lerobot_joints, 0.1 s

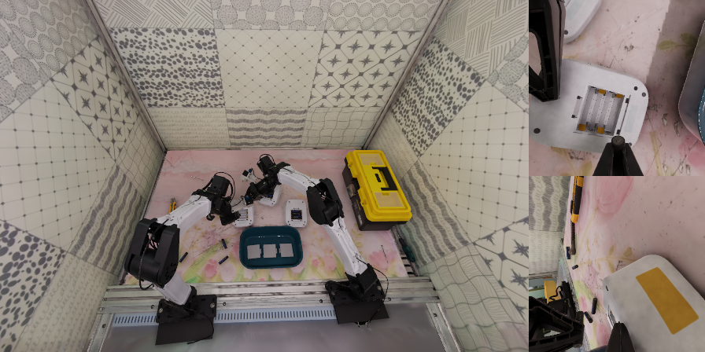R joints 30 146 121 -49 -55 7, 391 87 64, -28 79 -55, 37 -44 -82, 0. L joints -22 96 61 -37 17 52, 312 125 79, 17 -40 -90, -97 -24 -7, 9. Camera -110 63 902, 60 -7 -80, -9 -100 2
{"right_j1.pos": 30.2, "right_j2.pos": 145.7, "right_j3.pos": 121.4, "right_j4.pos": -49.2, "right_j5.pos": -54.8, "right_j6.pos": 7.4, "right_grip.pos": 0, "left_j1.pos": -21.8, "left_j2.pos": 95.6, "left_j3.pos": 61.0, "left_j4.pos": -36.7, "left_j5.pos": 16.8, "left_j6.pos": 52.1, "left_grip.pos": 10}

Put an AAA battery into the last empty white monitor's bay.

{"right_j1.pos": 30.1, "right_j2.pos": 146.1, "right_j3.pos": 121.0, "right_j4.pos": -49.1, "right_j5.pos": -53.5, "right_j6.pos": 7.6, "right_grip.pos": 0, "left_j1.pos": -23.3, "left_j2.pos": 97.4, "left_j3.pos": 61.8, "left_j4.pos": -31.3, "left_j5.pos": 21.5, "left_j6.pos": 65.9, "left_grip.pos": 0}
